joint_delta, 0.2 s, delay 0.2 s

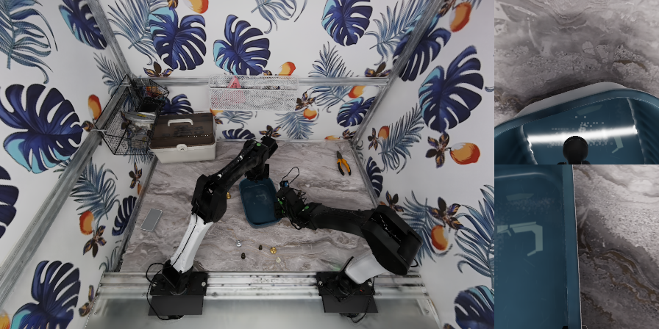R joints 43 89 41 -5 15 30, 299 -87 61, 60 20 -78, 17 -98 -12, 5. L joints -38 137 132 -76 -6 -32, 410 14 112, 20 -1 -98, -8 -100 -1, 11. Camera -127 58 887, 62 0 -78, 0 -100 0

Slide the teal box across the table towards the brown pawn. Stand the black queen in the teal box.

R500492508484500500525 L500500503500500500495
